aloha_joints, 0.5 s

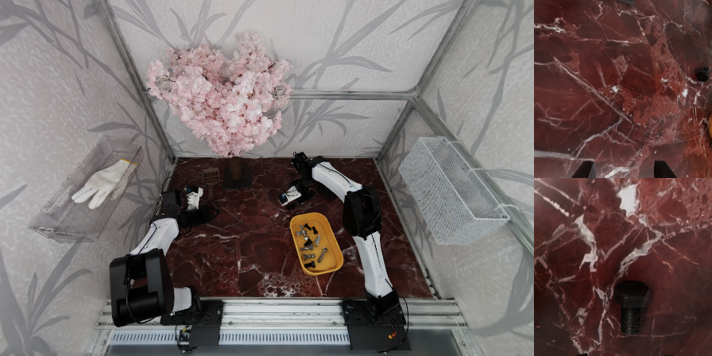R joints 25 135 118 -67 -10 -96, 425 -76 66, 1 19 -98, 85 51 11, 43. L joints 14 78 42 -20 40 -5, 325 267 124, 54 -54 -65, -10 -80 59, 33. Camera -115 61 880, 63 -1 -77, 0 -100 1
[0.239, 1.367, 0.728, -0.354, 0.706, -0.092, 0.36, 0.441, 2.356, 2.052, -1.171, -0.169, -1.677, 0.47]

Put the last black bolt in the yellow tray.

[0.239, 1.367, 0.728, -0.354, 0.706, -0.092, 0.37, 0.446, 2.384, 1.961, -1.038, -0.165, -1.663, 0.48]
